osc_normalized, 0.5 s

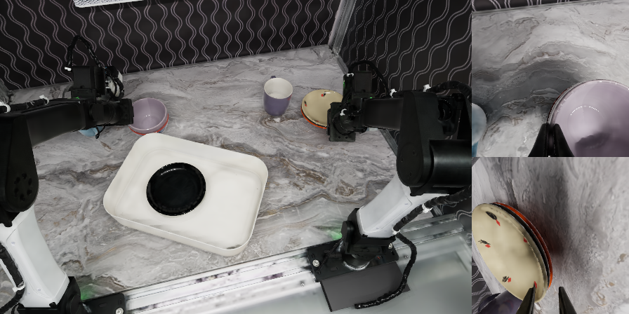R 346 -395 51, 54 -13 -83, -80 22 -55, 24. L 498 170 81, 61 -24 -75, -25 -96 10, 7. Camera -128 1 723, 54 -13 -84, -23 -97 0

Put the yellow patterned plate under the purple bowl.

[0.047, -0.011, -0.030, -0.009, -0.020, -0.002, 0.47, 0.000, 0.000, 0.000, 0.000, 0.000, 0.000, 1.00]
